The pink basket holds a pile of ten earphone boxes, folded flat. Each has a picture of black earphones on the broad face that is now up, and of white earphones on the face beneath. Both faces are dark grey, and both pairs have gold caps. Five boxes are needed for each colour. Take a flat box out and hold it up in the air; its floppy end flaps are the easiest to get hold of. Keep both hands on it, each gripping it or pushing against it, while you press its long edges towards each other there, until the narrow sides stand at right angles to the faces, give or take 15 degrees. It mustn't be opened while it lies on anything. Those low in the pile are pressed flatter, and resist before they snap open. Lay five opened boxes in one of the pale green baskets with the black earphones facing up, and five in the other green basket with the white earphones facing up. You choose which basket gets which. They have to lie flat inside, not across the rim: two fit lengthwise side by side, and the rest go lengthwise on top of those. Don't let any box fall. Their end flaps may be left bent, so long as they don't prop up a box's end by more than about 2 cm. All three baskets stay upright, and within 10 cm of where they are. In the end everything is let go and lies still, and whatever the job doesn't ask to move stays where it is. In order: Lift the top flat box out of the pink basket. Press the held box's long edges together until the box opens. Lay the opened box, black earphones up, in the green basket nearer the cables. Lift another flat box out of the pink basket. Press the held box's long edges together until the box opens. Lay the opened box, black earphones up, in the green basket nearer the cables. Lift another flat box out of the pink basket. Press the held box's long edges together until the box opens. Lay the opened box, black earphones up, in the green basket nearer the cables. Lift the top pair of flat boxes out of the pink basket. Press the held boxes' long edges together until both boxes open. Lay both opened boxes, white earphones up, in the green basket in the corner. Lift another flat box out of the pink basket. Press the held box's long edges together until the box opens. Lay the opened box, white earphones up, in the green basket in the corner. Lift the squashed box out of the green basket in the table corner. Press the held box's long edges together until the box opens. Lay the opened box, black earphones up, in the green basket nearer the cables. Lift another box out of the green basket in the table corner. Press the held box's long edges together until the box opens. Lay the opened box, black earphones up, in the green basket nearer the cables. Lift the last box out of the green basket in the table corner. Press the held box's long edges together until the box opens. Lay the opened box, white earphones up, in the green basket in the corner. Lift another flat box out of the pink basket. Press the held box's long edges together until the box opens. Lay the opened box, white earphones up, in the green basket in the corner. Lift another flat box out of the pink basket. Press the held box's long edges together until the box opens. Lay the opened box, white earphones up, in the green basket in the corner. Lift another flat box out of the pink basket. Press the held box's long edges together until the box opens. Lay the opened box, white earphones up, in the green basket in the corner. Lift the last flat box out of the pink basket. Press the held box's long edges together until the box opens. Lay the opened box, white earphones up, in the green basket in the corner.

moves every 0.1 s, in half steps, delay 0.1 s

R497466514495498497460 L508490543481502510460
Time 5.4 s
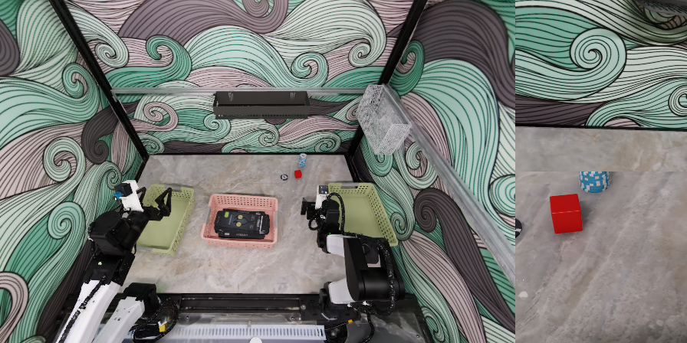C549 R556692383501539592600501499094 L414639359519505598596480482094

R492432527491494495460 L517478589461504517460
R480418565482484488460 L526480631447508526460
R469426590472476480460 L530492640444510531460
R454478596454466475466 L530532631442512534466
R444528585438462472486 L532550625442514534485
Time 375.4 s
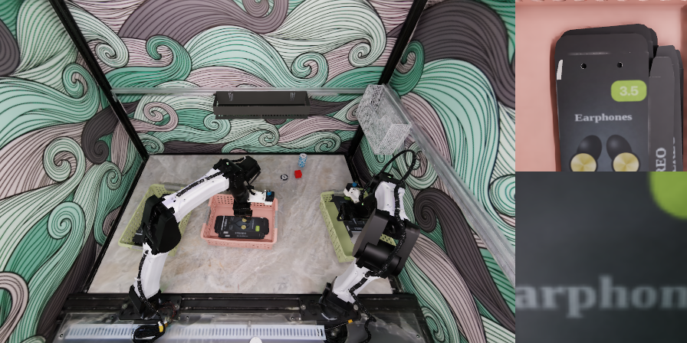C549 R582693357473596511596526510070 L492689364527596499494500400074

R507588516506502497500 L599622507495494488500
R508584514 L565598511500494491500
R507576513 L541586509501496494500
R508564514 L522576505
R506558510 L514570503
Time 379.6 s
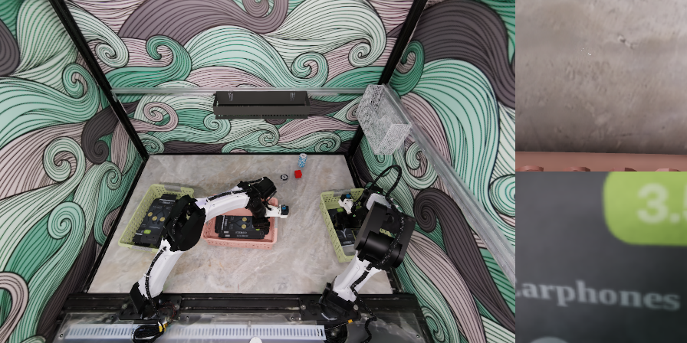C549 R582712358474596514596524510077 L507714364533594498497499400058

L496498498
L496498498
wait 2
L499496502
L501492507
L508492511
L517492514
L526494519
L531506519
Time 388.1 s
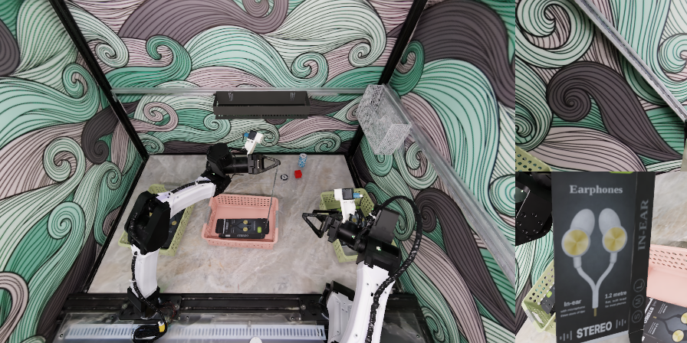C549 R532640335423520560556566550077 L516631378599487494486425435058

L502506501
L501506503
L502506501
R487506507497500501516 L502504501
R475510516497500501516 L502504501
R458518531498502499509 L501504503
R451524551497508501500 L499504502
R441524575497516501500
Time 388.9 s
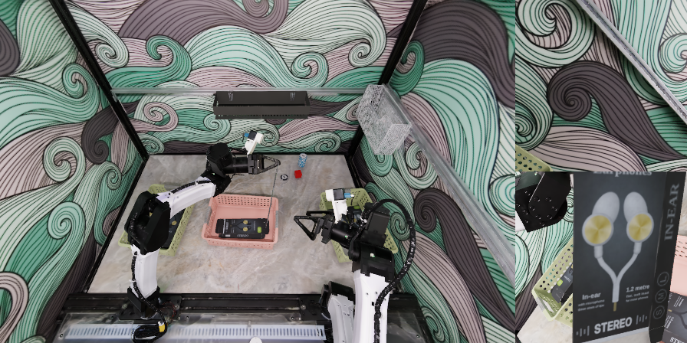C549 R525641334418521554552566553092 L516631378599487494486425435058

R435522592500522504500
R439514601504528502500
R450512607504534500500
R463506601507536499500
R470502587510532499500
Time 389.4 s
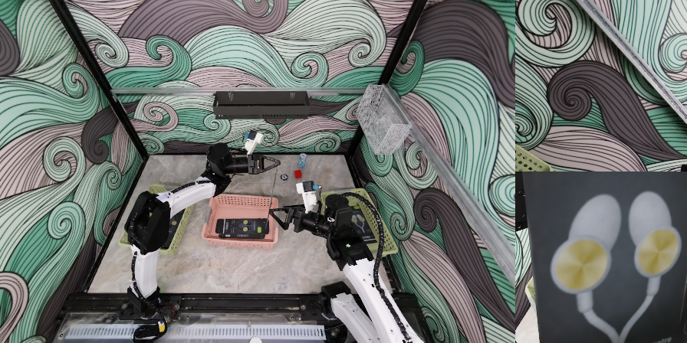C549 R509649345418527551554568550092 L516631378599487494486425435058

R483500573511526504500
R492496560512518507500
R498490545515508515500
R499496531513498518500
R494496519512490525500
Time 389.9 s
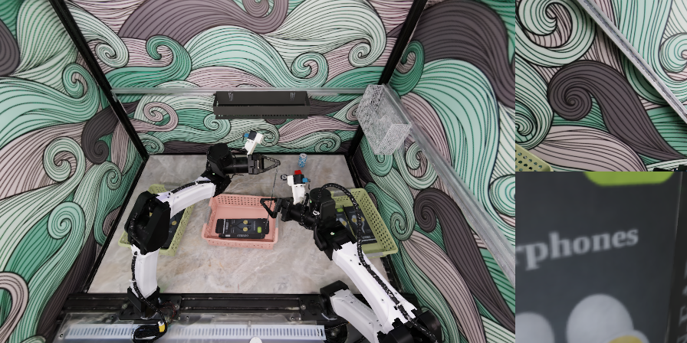C549 R504652355422526557557568547092 L516631378599487494486425435058

R489488512512484527500
R486486508513482530500
R487484507512482532500
R493486505510488524500
R498486504507496516500
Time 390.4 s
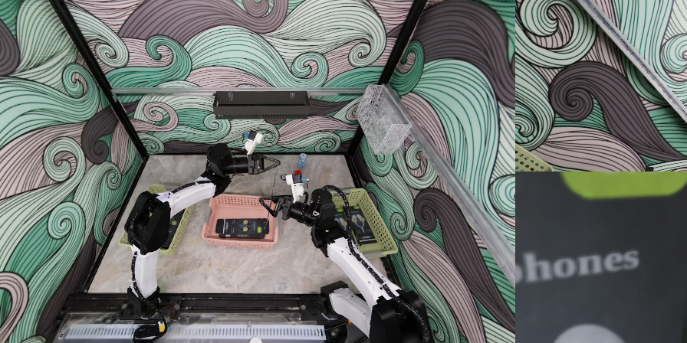C549 R501652357413511547540573556092 L516631378599487494487425435058

R503488504506502510500
R505494503503504506500
R505500503503504504500
R505504503
R505502503
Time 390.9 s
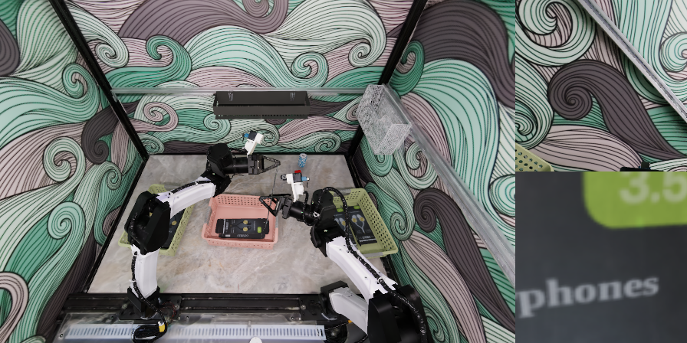C549 R501650357411507546535574558092 L516631378599487494486425435058

R504500505
R504498505
R503498504
hold
hold
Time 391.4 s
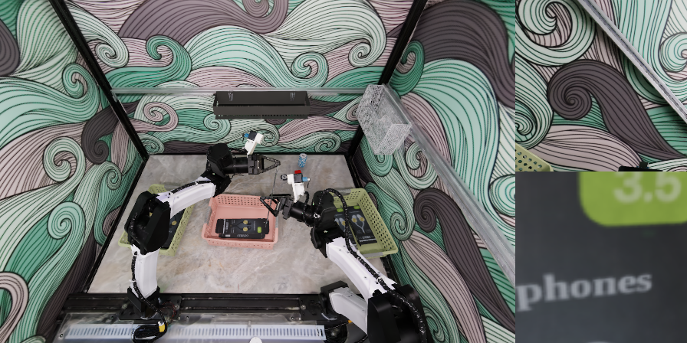C549 R501650357412505547535573558092 L516631377599487494486425436058

hold
R500502500499500502495
R501502498501498503495
R504502497501494507492
R505504496501490510492
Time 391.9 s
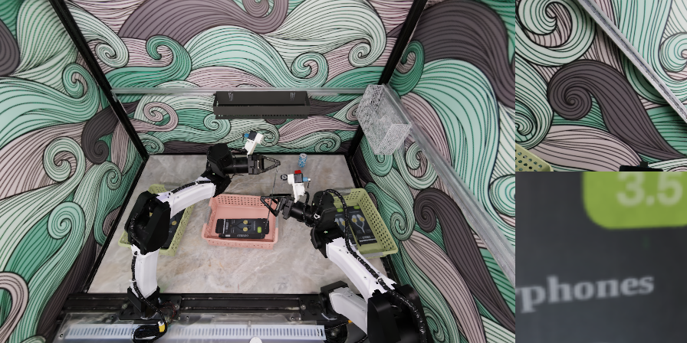C549 R501650357412504547534573559088 L516631378599487494486425435058

R506506497501486514492
R506506497502482517495
R507506499502482517492
R506508501502482517492
R505504498500484516492 L500496500
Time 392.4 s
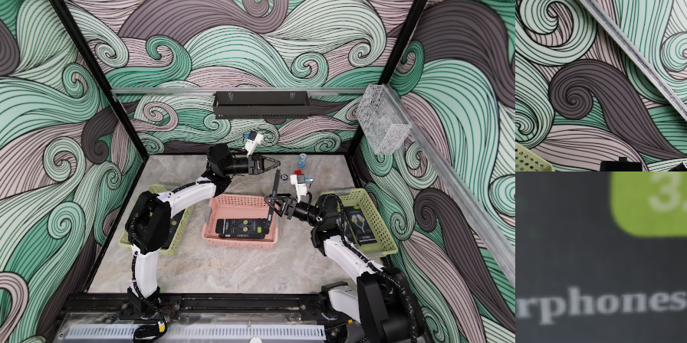C549 R503651357408495540523575562079 L516632378599487494486425435058

R504496493505484516492 L501496498
R504494493503488511492 L499494497
R502498496501492507492 L498494499
R498500495499494502492 L498496499
R498500492499494502495 L500496496
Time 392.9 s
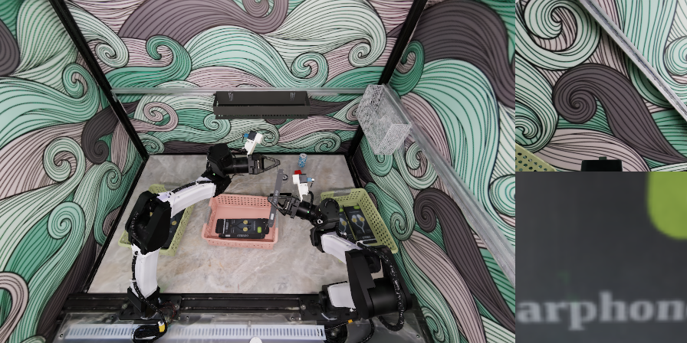C549 R504651358407487535514575565070 L516632379599487496487425435058

R495502493498496499506 L500496496
R495502493 L500496496
R495502493 L500496496
R498502495 L500494496
R498502495 L500496496
R498502495 L500496496
R498502495 L500494496
R498500495 L500496496
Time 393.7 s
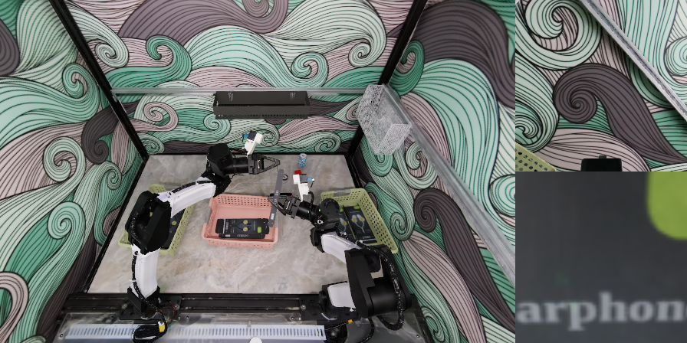C549 R505651358407487535514575564070 L516632379599487496488425435058

R497500496 L500494496
L500494496
L499494497
L499494497
R498498499 L499492497503502499533
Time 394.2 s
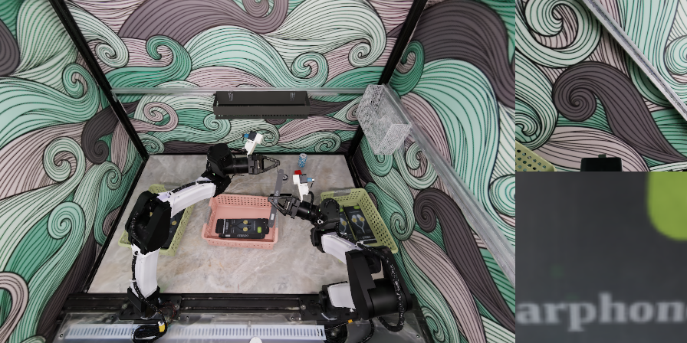C549 R505651358407488534513576564070 L516632379599488495487424436058

R498496499 L499490497503502499533
R499500497 L500490504503498499520
R499506493 L502498513502494501500
R529514493501508503500 L474510522502490501500
R558518493501512503500 L450522529501488503500
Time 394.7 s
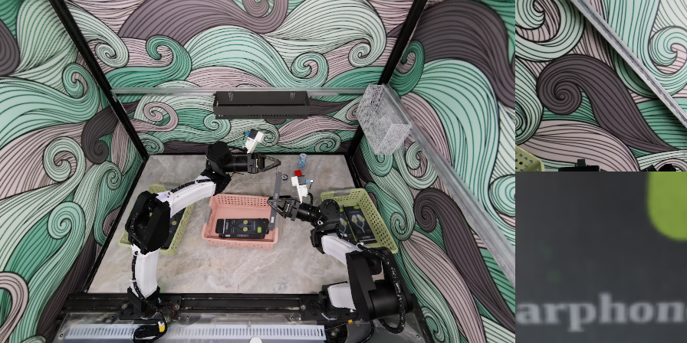C549 R504653355405489530511576564070 L515629376599487489483425436089

R576512535503526499500 L453542543503478511500
R578506573503538495500 L463550559509468516500
R576504611501548487500 L490564563519460529500
R582510641495558477500 L510582565525456541500
R596518653488566468500 L512596561529456555500
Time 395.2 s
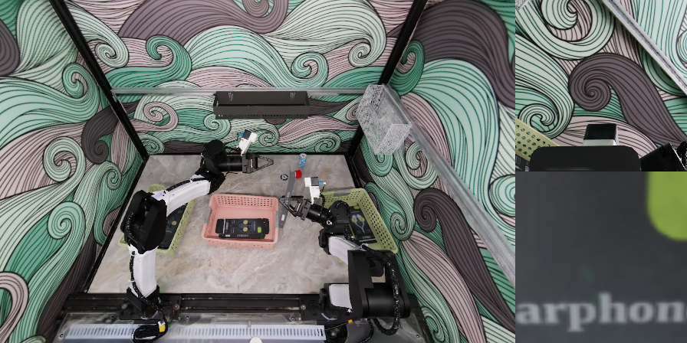C549 R516655362411492544523576560070 L510636382600494497494427432089

R603534648479568463500 L511604554533460564500
R612552628471564457500 L499618538535468574500
R617560610467562452500 L486630529535474581500
R622564586464554446500 L469638515533484589500
R623564566459550441500 L458644502533494594500
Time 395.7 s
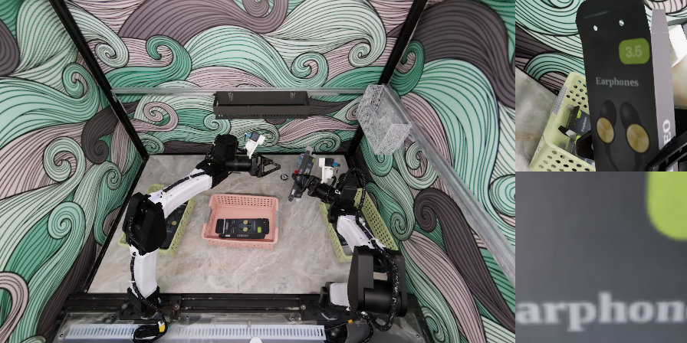C549 R534655385431514571557571541070 L513645388596523515525445420089

R628570541453542435500 L446646486528506598500
R631576520448536433500 L436654476524514600500
R634588489439526428500 L423660462520522600500
R635598463433518427500 L412660452517530601500
R628606429426506427500 L404650442514538599500
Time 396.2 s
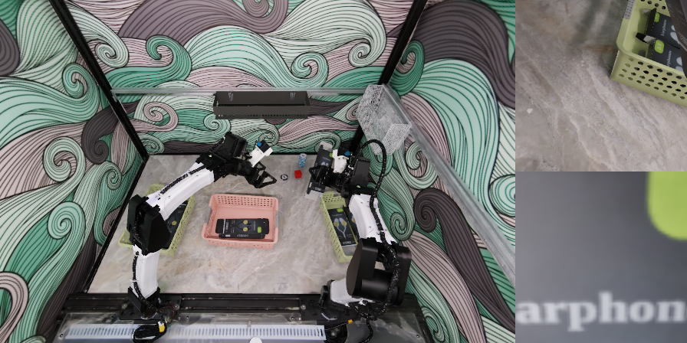C549 R555661393460550576585551511070 L507658384579559518538477410089

R623610406421496429500 L399636439513546596500
R610610380415484435500 L391628433508552593500
R602604365412474440500 L385622427504556591500
R590598346411464451500 L381614423499562589500
R581588337410458457500 L375608420496566587500
